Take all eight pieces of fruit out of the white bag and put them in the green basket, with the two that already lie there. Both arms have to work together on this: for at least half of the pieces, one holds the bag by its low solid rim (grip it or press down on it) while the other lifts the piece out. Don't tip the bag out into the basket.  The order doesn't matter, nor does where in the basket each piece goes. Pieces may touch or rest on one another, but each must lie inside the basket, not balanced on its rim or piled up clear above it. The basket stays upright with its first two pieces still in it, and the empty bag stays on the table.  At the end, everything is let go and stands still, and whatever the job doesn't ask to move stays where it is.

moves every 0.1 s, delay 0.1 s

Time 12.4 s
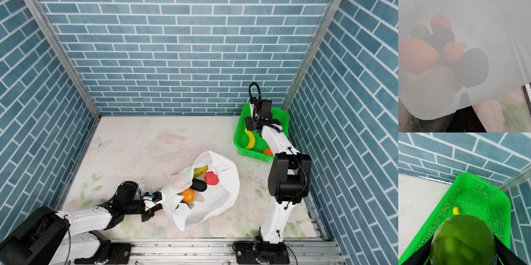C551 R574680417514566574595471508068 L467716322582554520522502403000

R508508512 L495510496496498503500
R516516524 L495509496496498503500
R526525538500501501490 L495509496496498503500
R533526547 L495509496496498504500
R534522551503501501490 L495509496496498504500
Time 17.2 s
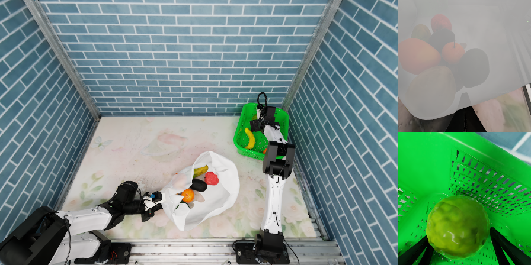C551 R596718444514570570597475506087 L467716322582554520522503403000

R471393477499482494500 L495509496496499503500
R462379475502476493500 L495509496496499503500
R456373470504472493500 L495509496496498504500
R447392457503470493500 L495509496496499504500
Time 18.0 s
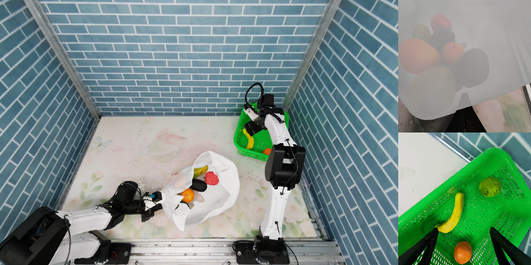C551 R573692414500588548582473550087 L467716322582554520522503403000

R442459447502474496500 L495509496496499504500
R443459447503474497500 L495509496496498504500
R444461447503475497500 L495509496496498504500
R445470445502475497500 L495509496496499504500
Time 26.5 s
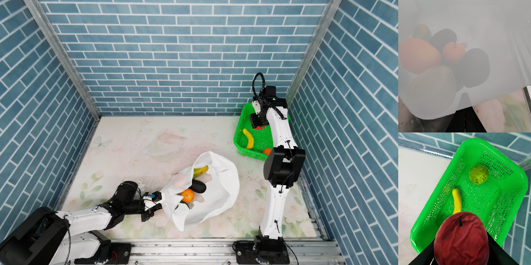C551 R578682412508590544597484516056 L467716322581554520523503403000

R501491507505501500490 L496509495496499503500
R502495505503501500490 L496509495496499503500
R501496504 L496509495496499503500
R500496502 L496509495496499503500
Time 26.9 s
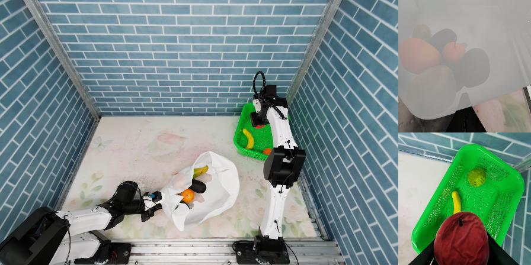C551 R578680414508588546598483514056 L467716322581554520523503403000

R500497502 L496509495496499503500
L496509495496499503500
L496509495496499503500
L496509495496499503500
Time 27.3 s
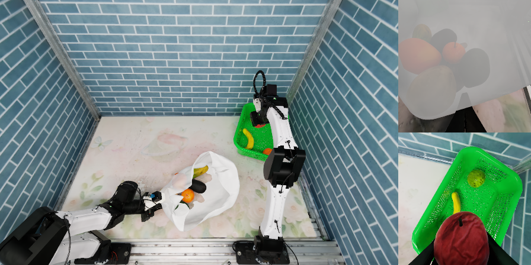C551 R578679414509588547598483514056 L467716322581554520523503403000

L496509495496499503500
L496509495496499503500
L496509495496499503500
R507512507 L496509495496499503500
R514524515 L496509495496499503500
R521539525 L496509495496499503500
R528550530 L496509495496499503500
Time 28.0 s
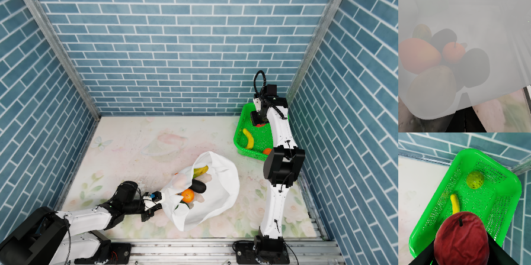C551 R580682417509587548598483513056 L467716322581554520523503403000

R529554532 L496509495496499503500
R527551532 L496509495496499503500
R518546526502497501490 L496509495496499503500
R510543520502496501490 L496509495496499503500
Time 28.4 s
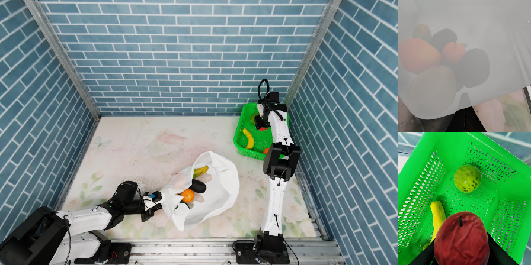C551 R590700426511588546598483510056 L467716322581554520523503403000

R502539510501496501490 L496509495496499503500
R498537506501496501490 L496509495496499503500
R497535502500497501490 L496509495496499503500
R498527502500497501490 L496509495496499503500
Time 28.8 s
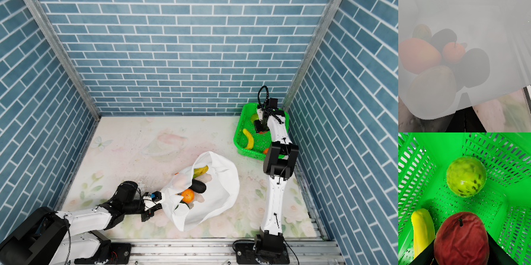C551 R592711429510588546598483511056 L467716322581554520523503403000

R498514504502497500490 L496509495496499503500
R498510503501497500490 L496509495496499503500
R497513499499497501523 L496509495496499503500
R497512498499497501523 L496509495496499503500
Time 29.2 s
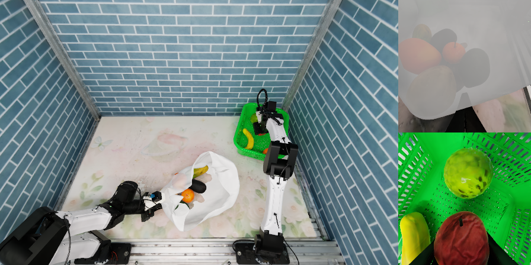C551 R592714430511587548598482511057 L467716322581554520523503403000

R497512497498497501520 L496509495496499503500
R497512496498497501500 L496509495496499503500
R497511495497497501500 L496509495496499503500
R497511495497497501500 L496509495496499503500
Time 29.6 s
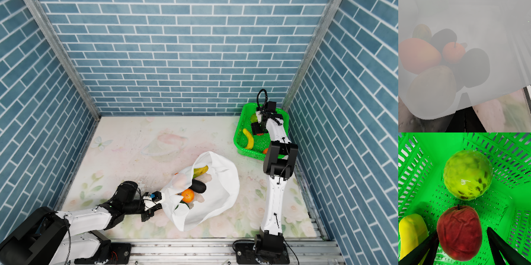C551 R592715431511587549598482511077 L467716322581554520523503403000

R497511495497497501500 L496509495496499503500
R497510495497498501500 L496509495496499503500
R498508496 L496509495496499503500
R499505498 L496509495496499503500
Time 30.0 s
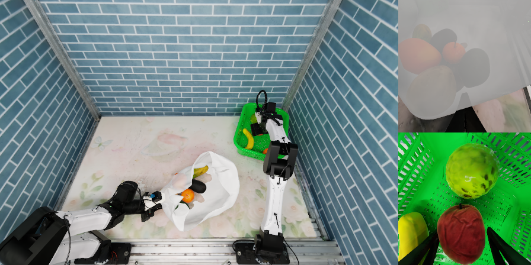C551 R592716430509587548598483513077 L467716322581554520523503403000

R500504498 L496509495496499503500
R500503498 L496509495496499503500
R500503499 L496509495496499503500
L496509495496499503500
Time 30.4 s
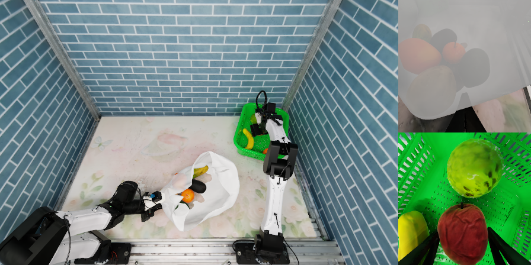C551 R591717429509588547598483513077 L467716322581554520523503403000

L496509495496499503500
L496509495496499503500
L496509495496499503500
R501498500 L496509495496499503500
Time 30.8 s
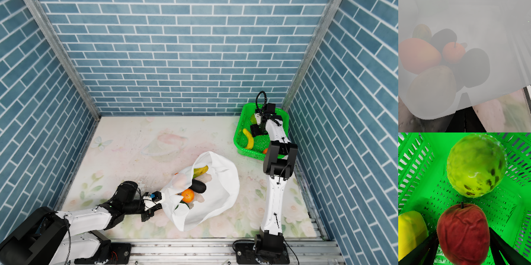C551 R591718429509588547598483513077 L467716322581554520523503403000

R501498500 L496509495496499503500
R498480495 L496509495496499503500
R496463490 L496509495496499503500
R488443482500500501500 L496509495496499503500
R481421477500501501500 L496509495496499503500
R469404469501501502500 L496509495496499503500
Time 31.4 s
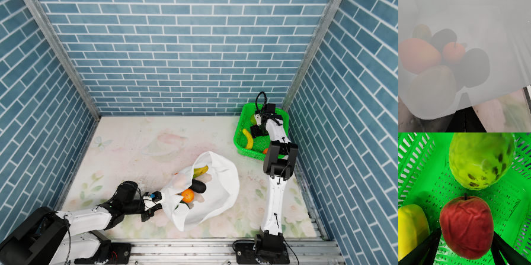C551 R591716425508591542598485514077 L467716322581554520523503403000

R458399462500502503500 L496509495496499503500
R444419448497502504500 L496509495496499503500
R438442438494503505500 L496509495496499503500
R436470430491504505500 L496510495496499503500
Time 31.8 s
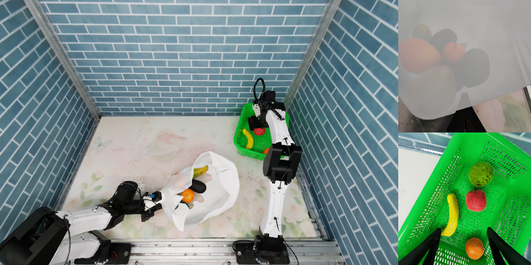C551 R578691416504591542598488515077 L467716322581554520523503403000

R438485429491505505500 L496509495496499503500
R441492432492506505500 L496509495496499503500
R442491435494507504500 L496509495496499503500
R442488437496507504500 L496509495496499503500
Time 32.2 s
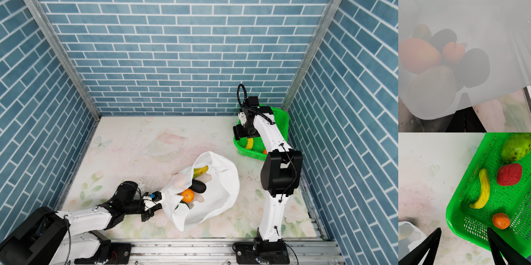C551 R556689394499595530598495517077 L467716322582554520523503403000

R442488437496507504500 L496509495496499503500
R443490435496508505500 L496509495496499503500
R445493435495508505500 L496509495496499503500
R446500434494509504500 L496509495496499503500
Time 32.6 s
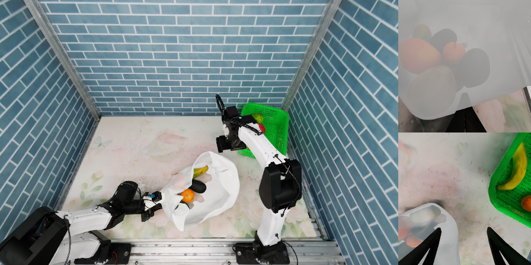C551 R534688375495597524599501516077 L467716322582554520523503403000

R446504435493509504500 L496509495496499503500
R448511436493509504500 L496509495496499503500
R449515437493509504500 L496510495496499503500
R450518440494509505500 L496509495496499503500
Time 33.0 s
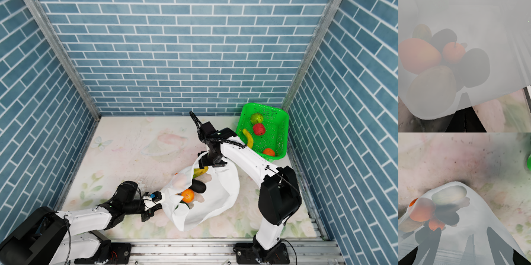C551 R514692355493599516599505515077 L467716322582554520523503403000

R448518444495509507500 L496509495496499503500
R455514454496509507500 L496509495496499503500
R462511462497509507500 L496509495496499503500
R478505479499509505500 L496509495496499503500
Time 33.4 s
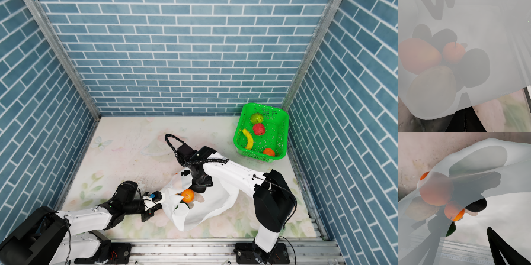C551 R497699337490599509599509512078 L467716322582554520523503403000

R491504490499507502500 L496509495496499503500
R499502497499505501500 L496509495496499503500
R501501497500503500500 L496509495496499503500
R502501497 L496509495496499503500
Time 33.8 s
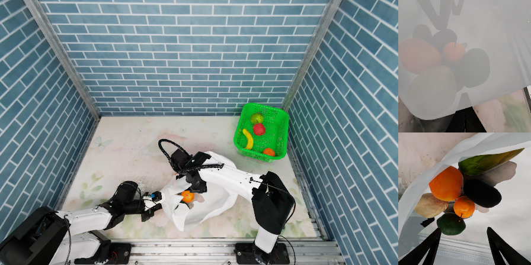C551 R493700333487599509599513507078 L467716322582554520523503403000

R502501497 L496509495496499503500
R503501498 L496509495496499503500
R502500499 L496509495496499503500
R502500499 L496509495496499503500
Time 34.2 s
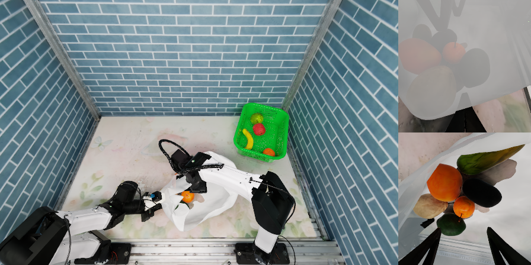C551 R493701333487599509599513505078 L467716322582554520523503403000

R501499499 L496509495496499503500
R501498500 L496509495496499503500
R500497500 L496509495496499503500
R500497500 L496509495496499503500
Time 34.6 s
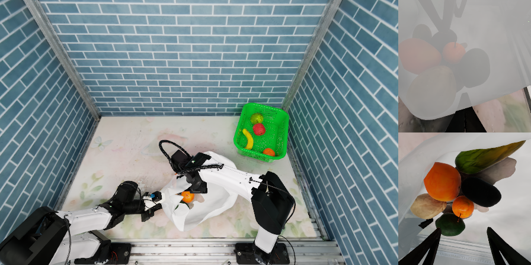C551 R493701333487599508599512505078 L467716322582554520523503403000

R500497500 L496509495496499503500
R500497500 L496509495496499503500
R500497500 L496509495496499503500
R500497500 L496509495496499503500
R500498500 L496509495496499503500
